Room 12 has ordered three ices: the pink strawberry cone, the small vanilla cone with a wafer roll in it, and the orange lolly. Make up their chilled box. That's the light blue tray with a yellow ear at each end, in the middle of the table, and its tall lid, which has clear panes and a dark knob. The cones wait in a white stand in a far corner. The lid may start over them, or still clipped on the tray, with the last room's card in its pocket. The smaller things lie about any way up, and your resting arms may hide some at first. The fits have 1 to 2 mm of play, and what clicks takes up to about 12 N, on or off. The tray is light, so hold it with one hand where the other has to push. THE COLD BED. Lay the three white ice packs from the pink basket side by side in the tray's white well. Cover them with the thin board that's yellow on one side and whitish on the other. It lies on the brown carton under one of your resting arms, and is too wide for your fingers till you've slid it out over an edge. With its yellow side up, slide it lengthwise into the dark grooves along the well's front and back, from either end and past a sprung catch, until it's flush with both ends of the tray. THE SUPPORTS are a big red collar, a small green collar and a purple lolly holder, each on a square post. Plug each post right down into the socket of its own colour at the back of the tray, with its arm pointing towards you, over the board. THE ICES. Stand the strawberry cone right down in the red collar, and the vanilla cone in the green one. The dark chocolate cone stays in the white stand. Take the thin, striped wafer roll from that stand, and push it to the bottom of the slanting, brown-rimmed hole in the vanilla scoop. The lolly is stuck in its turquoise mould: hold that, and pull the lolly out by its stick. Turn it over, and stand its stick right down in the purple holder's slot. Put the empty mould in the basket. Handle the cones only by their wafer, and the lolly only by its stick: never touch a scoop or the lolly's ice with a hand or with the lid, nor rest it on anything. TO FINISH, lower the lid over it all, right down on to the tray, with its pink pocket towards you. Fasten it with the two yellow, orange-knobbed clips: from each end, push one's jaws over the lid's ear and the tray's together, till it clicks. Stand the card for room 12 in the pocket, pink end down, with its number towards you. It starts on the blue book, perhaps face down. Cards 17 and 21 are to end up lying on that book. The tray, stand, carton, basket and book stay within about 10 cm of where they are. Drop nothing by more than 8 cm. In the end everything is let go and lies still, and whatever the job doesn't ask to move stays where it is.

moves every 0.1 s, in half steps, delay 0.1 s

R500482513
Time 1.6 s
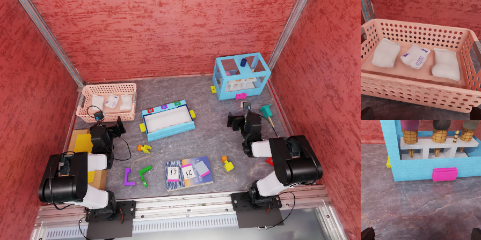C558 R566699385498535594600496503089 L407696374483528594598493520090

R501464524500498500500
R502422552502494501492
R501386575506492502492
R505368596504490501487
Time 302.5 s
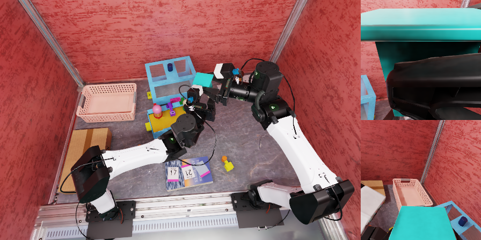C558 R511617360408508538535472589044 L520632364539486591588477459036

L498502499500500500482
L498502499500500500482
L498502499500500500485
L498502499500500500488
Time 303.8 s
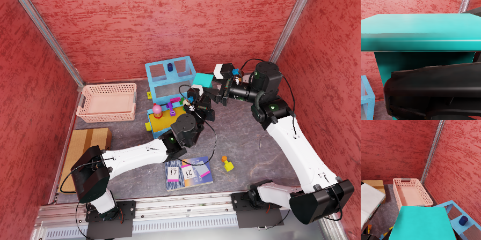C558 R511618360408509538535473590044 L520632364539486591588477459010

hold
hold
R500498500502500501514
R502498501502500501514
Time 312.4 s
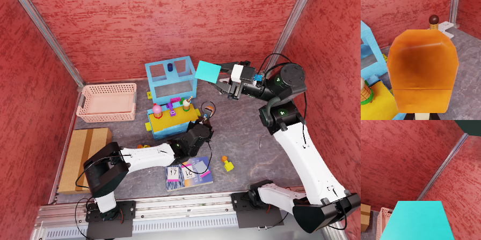C558 R512593346405482525531444577030 L522676362540529587590507456010

R501494496 L498508499
R501494496 L498508499
R501494496 L498508499
R501494496 L498508499
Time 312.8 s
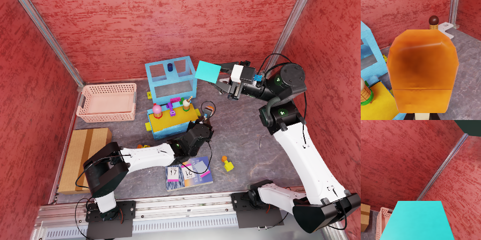C558 R512593346405482525531443577030 L522675362540529587590507456010

R501494496 L498508499
R501494496 L501506498
R499494494 L501506498
R499494494 L501504498
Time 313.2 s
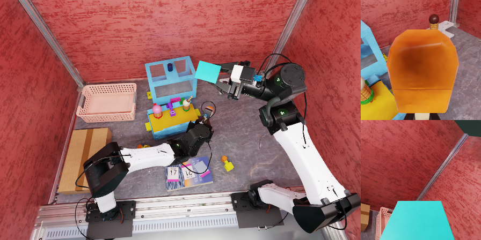C558 R512593346405482525530443576030 L522676362540530587589508456010

R501496496
hold
hold
hold
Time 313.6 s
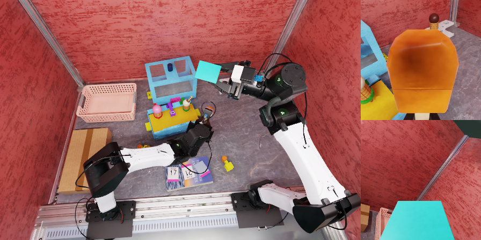C558 R512592346405482524530442576030 L522676362540530587589508456010

hold
L479506504502492497490
L455510508505484497490
R504522508494500501490 L415522517509466495490
R508544516490502500490 L380524525515452491490
R510592529480500497490 L355524550524436486490
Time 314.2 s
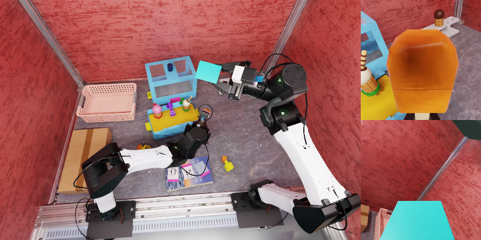C558 R512593345405481524530442575030 L515681362533530590592511463010

R513630544470500496490 L343522569528424481491
R516660554464500494490 L353522588530420478490
R517668552461500494490 L370534596529420480491
R518666551463498496490 L396544588524430483490
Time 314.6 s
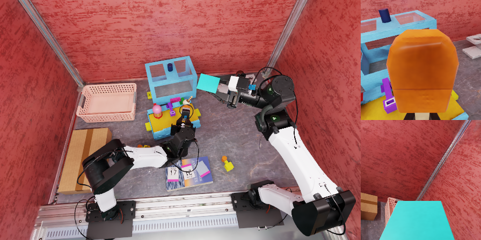C558 R515615352405489528530454583030 L493685374501517599600509498010

R518666551464498497490 L421532583524438483490
R518670551464498497490 L449510561521454483490
R518670548464498497490 L462504544517464485490
R518666545467496497490 L473506522510476490490
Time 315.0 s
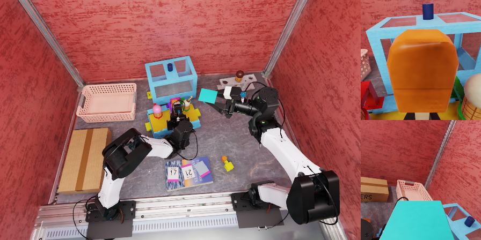C558 R518643361405498530529471591030 L485689386478509597597502522010

R519664543467496497490 L480512509505484494490
R520662539470498496490 L482520503502488497490
R521658535470498496490 L485522503501490498490
R517638527474496497490 L486522502501492498490
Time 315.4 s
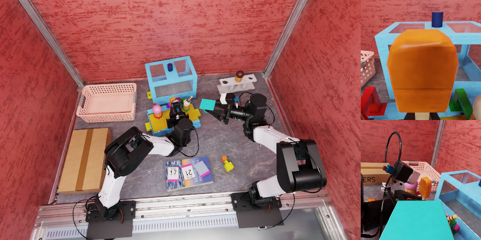C558 R521666369405505531530486595030 L484687387474507596597500526010

R514618521480496497490 L488524503500492500490
R510586510487496497490 L490520503
R506562505493496499490 L492512501
R506534499 L496502502
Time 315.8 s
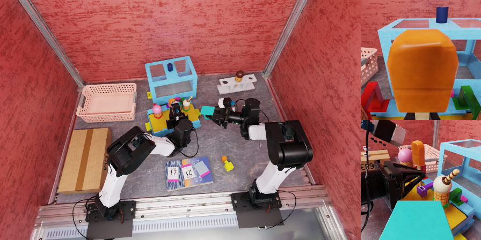C558 R523685374405511530530498595030 L483690387471507595596500529010

R502520497
R502512494
R501512493
R501514493
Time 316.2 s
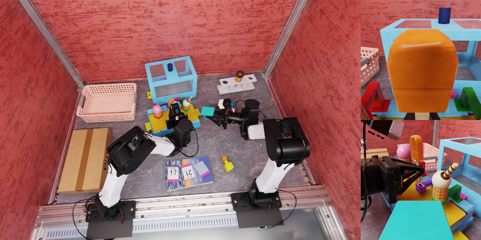C558 R523685375405510530530497595030 L483690387470506595595499530010

R501516493
R502514494
R502512494
R501508496
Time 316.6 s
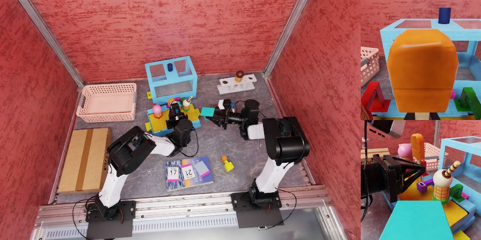C558 R524686374405510529529498596030 L483690387470506595595499530010

R499506494
R501506496
R500504497
hold
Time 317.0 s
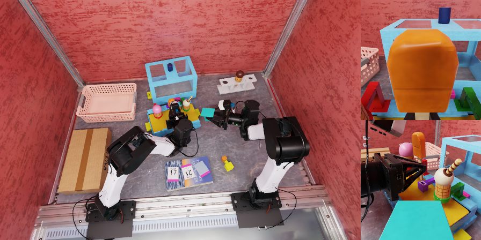C558 R524687374405510528528498596030 L483690387470506595595499530010

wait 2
L502504504496502499490
L501506508493502497490
L501510508493504497490
L502512507494504498490
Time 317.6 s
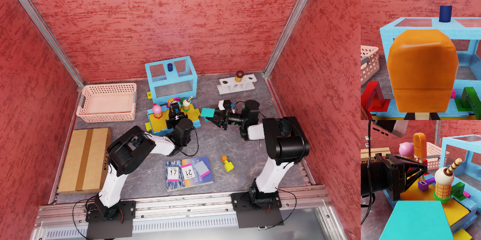C558 R524687374405510528528498596030 L482691388470508595595499530010

L503508502
L504504501
L504506501
L504510501
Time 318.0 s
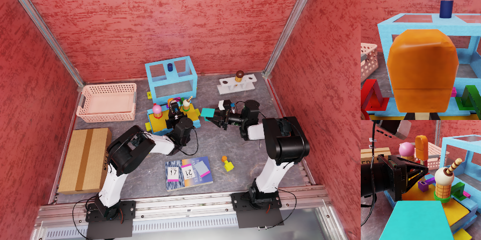C558 R524687374405510528528498596030 L482692389471509595596499529010

L502514501
L502518501
L502518501
L502516501
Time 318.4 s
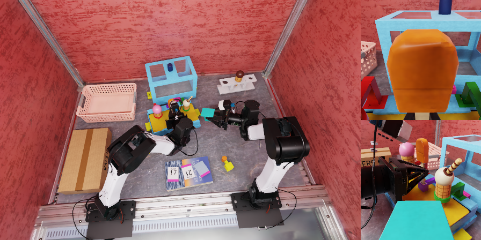C558 R524687374405510528528498596030 L482693389471510595596499529010

L502516501
L502516501
L502506501
hold
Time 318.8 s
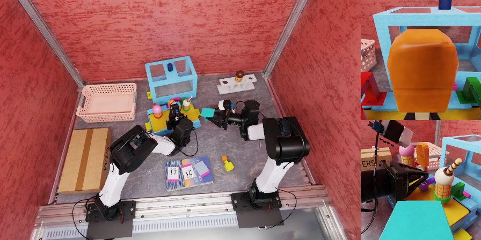C558 R524687374405510528528498596030 L483696389471510595596500529010

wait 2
L502504501
L500510500
L500516500
L499520502
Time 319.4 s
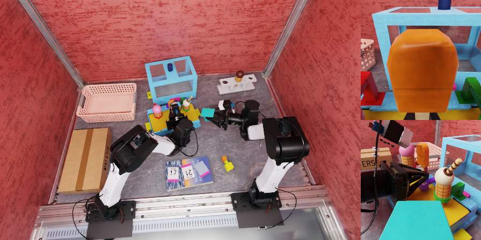C558 R524687374405510528528498596030 L483696389472510595596499529010

L499516502
L498510499
L498506499
L498504499
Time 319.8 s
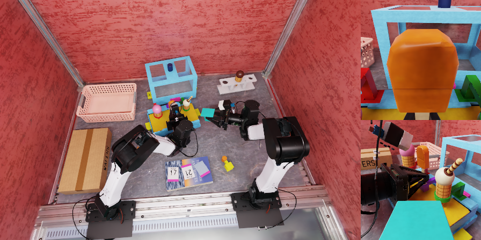C558 R524687374405510528528499596030 L483697389472510595596498528010

L498506499
L498506499
L498504499
L498504499
L498504499
L498506499
L498504499
L498504499
L498504499
L498504499
L498504499
L498504499
L498504499
L498502499
L498500499
L498500499499500502527
L498500499499500502527
L498500499499500502521
hold
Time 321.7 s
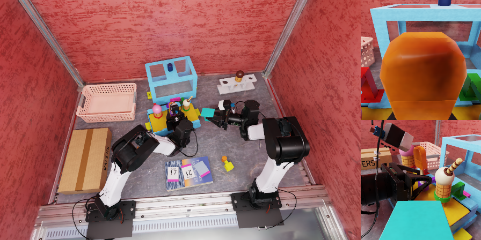C558 R524687374405510528528499596030 L483698389472510595596499528036

L501494498
L501494498
R512504517497508498490 L509492479
R525506536497514495490 L515490458
R553516565485530493490 L522484438
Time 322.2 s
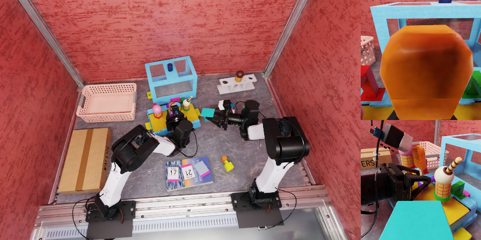C558 R525688375405512530530500595030 L482699388472512595596501528036

R576518591475542493490 L528472423504498495500
R586526591456550498490 L529466418503506500500
R584532580439552503490 L526462423504512501500
R570536553423548510490 L520458449505532509500
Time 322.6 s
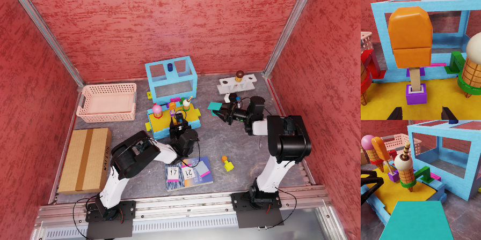C558 R537692387415521548551514585030 L489698375478512597598503521036

R561534536416546515490 L524454476506552515500
R547530515411542521490 L536446493507572521507
R539522503412542524490 L556438501509586520507
R529510492412540527490 L574432497511594522508
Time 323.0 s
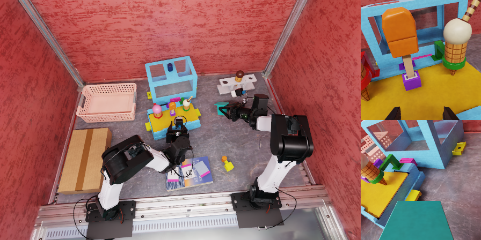C558 R545700391424537553565550558030 L489697371504515599599514494042

R524498486415540529490 L586434492513600523505
R515490481417540531490 L595440484512602527507
R507488475417540531490 L601448476510604529505
R501486470417540531490 L607460468509606530508
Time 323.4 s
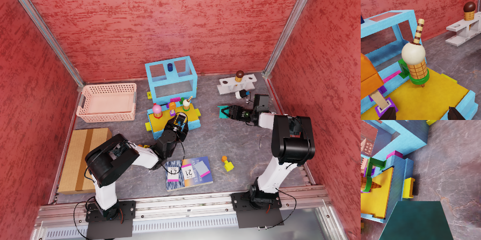C558 R547703388428550548564575517030 L498691372544517588585524453050

R495482468417540531490 L616466464508608532506
R490478464418542529490 L620468462509604530510
R489476463418542529490 L619470457508602529507
R481474459416542528490 L614488450506590525505
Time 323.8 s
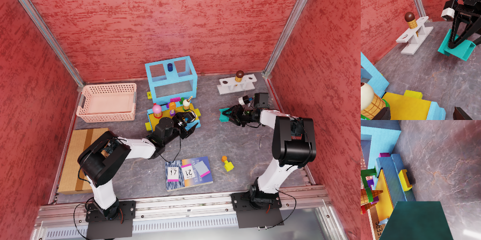C558 R548705382430560539552580470030 L513687370577524559550534421062

R475474457416542528490 L606512451503580525500
R472472455419542528490 L582536455500560523500
R471470453422542524490 L561538462499544517500
R474468462433538520490 L538522469501530508500
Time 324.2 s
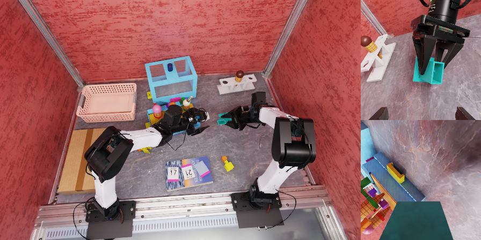C558 R545705375429565527532564430030 L525689366588533534521537409062

R475464470442532518490 L526504480503520502500
R481466479458526515490 L520490488506512499500
R484468485468520511490 L519484495507508498500
R488468493483512509490 L518482497508508496500
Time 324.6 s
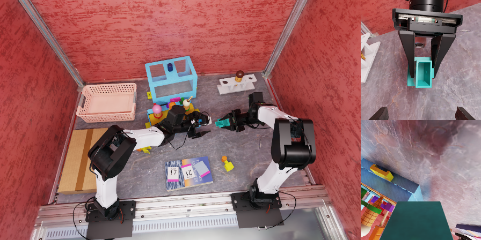C558 R542705370428567519517544412030 L526692364589536528515536408062

R488468498492506507490 L517482498508508496500
R490466503 L514484498508506496500
R491466505 L508492499504504498500
R491466505505500504490 L506498499
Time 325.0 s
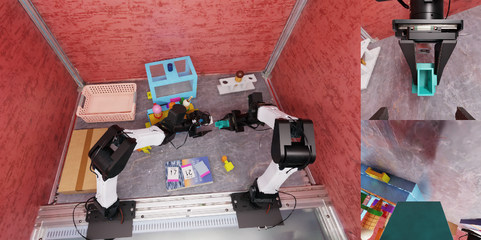C558 R542705370428567518514540409030 L528690364590535527512538408063

R492466507507500503490 L504496501
R492470507507498503490 L502496501
R495480503 L502496501
R496492502
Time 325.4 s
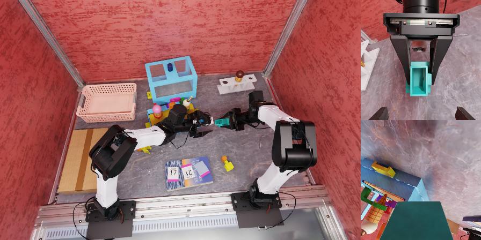C558 R542701371428566520514543411030 L528690364590535526512538408063

R497500498
R497502498
hold
hold
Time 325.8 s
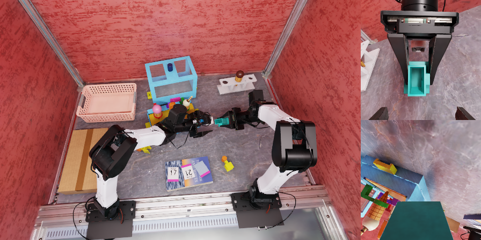C558 R541701371427565520514543411030 L528690364590534526512538408063

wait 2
R501504498
R501504498
R501504498
R501504498
R501504498 L514502508503496500500
R501504498 L529504515506494499500
L538510520507492501500
L535514520506492499500
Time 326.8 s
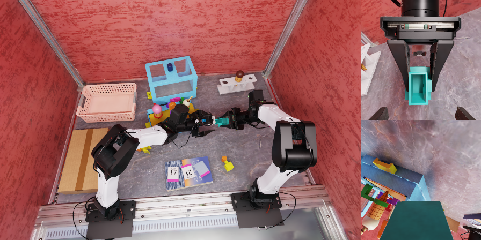C558 R541701371427565520514543411030 L532689364591533527512540409063

L524512522504492501500
L517510521503492500500
L513506518502492501500
L513506516500494500500
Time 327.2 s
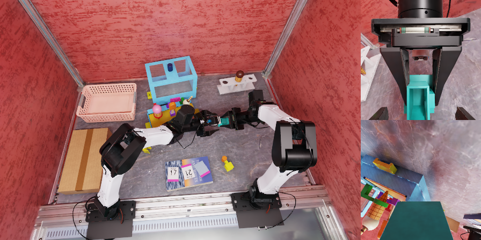C558 R541701371427565520514543411030 L537691366590532528513542410063

L511508512
L508512512499494502500
L508514512498494503500
L511512512497494500500
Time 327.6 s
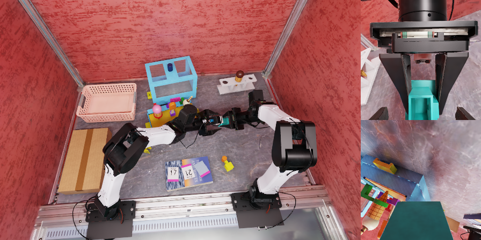C558 R541701370427565520514543411030 L539691367590532529513543411063

L507510511497494500500
L501512508496494502500
L497510507496494502500
L497506507496494502500
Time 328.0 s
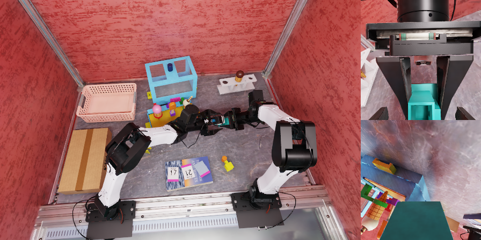C558 R541701370427565520514543411030 L541692368590531529514544411063

L497508507496496502500
L498508506496496502500
L496508505496496502500
L495510503
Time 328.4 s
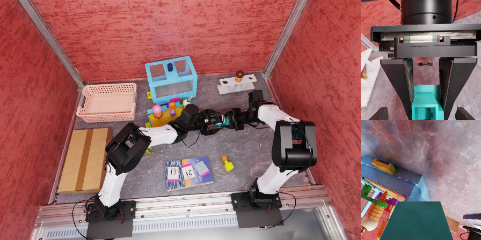C558 R541701370427565519514543411030 L541692368590531530515543411063

L496508502
L497508500
L498508499
L498506499
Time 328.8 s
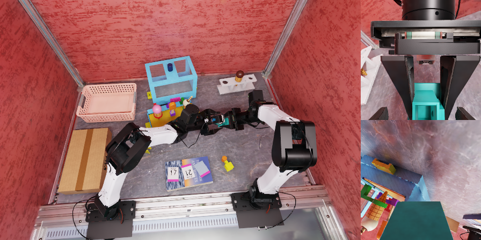C558 R541701370427565519514543411030 L541692369590532531515542411063

hold
hold
hold
L500502497500500500493
L500500497500500500493
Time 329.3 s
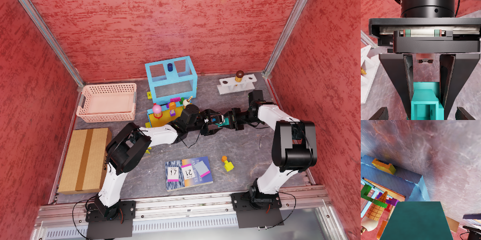C558 R541701370427565519514543411030 L541693369589532531515542411061

L498500499500500500486
L498500499500500500486
L498500499500500500486
L498500499500500500486
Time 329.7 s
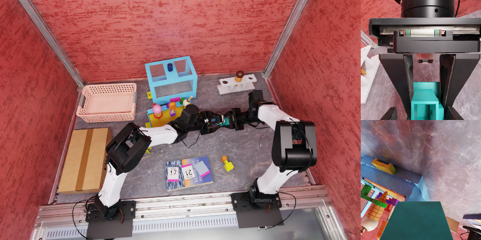C558 R541701370427565519514543411030 L541693369589532531515542411041

L498502499500500500486
L498500499500500500486
L500500500500500500486
L500500500500500500486
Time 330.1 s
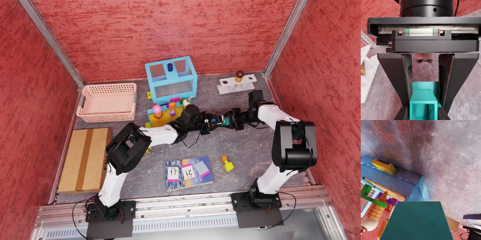C558 R541701370427565520514543411030 L541693368589533530515542410023

L500498500500500500487
L500498500500500500493
L500498500500500500493
L500498500500500500493
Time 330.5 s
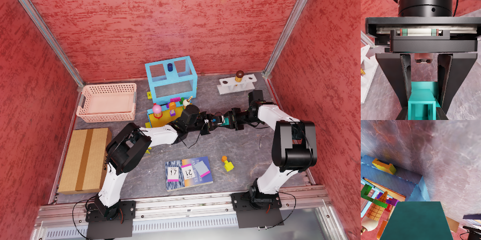C558 R541701370427565520514543411030 L541693368589533530515542410023

hold
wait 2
R500500500500500500523
R500500500500500500523
R500500500500500500516
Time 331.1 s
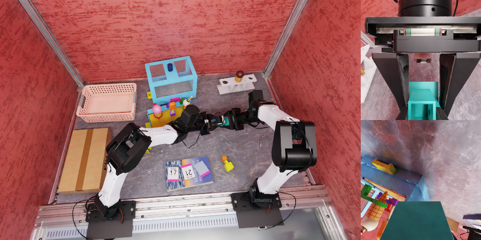C558 R541701370427565520514543411044 L541693368589533530515542410023

hold
L502496501
L502496501
R515488497 L502496501
R528478494500502500500 L502496501
R542462490 L502496501
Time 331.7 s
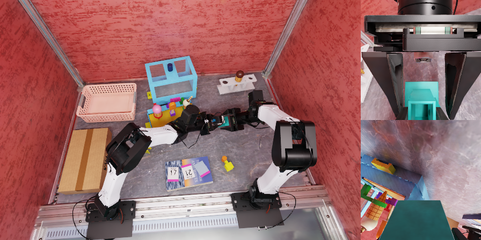C558 R542701369427565518514541410051 L541693368589533530515542410023

R552446493 L502496501
R542442495506498499500 L491484493500494497490
R529446492506496499500 L481470485495488496490
R513460490506496499500 L453438485491474493490
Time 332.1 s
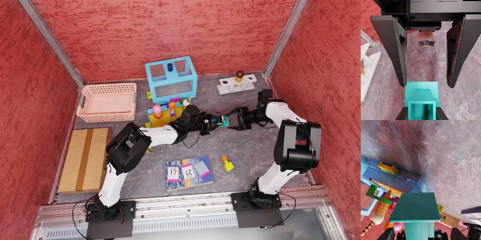C558 R550697369427566519513540409051 L539695368588535532517540410023

R505470491506496499500 L433392490490464487490
R502474497506498499500 L413356500489454481490
R503474502508498499500 L400350507488450480490
R503474505508500499500 L387370507482446483490
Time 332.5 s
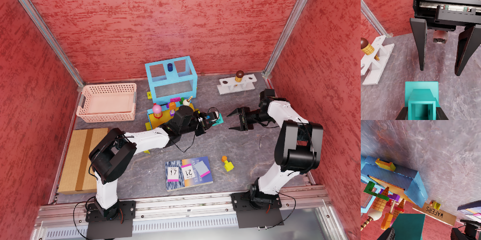C558 R550696367427566517514539409052 L529677365584531545535534413023

R502474507508500499500 L376394511477444487490
R502478507508500499500 L363412521473442489490
R502484504 L354416529472442488490
R502494501 L347422531472444488490
